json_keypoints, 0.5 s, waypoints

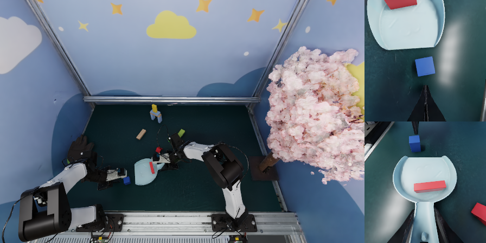R 261 45 31, -17 68 -71, 97 23 -2, 32. L 181 271 30, 8 -45 -89, -99 -17 -1, 0. Camera -87 -57 894, 61 -1 -79, 0 -100 1
{"right": {"points": [281.7, -36.8, 116.6, 235.6, 38.8, 31.5, 286.2, 50.6, 30.5]}, "left": {"points": [171.0, 324.7, 136.8, 171.1, 268.9, 30.1, 190.8, 272.2, 30.2]}}

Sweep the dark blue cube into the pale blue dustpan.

{"right": {"points": [279.8, -33.3, 114.3, 247.9, 45.6, 29.1, 267.3, 50.4, 28.6]}, "left": {"points": [166.7, 323.6, 130.3, 166.1, 265.4, 24.9, 185.7, 268.9, 24.7]}}
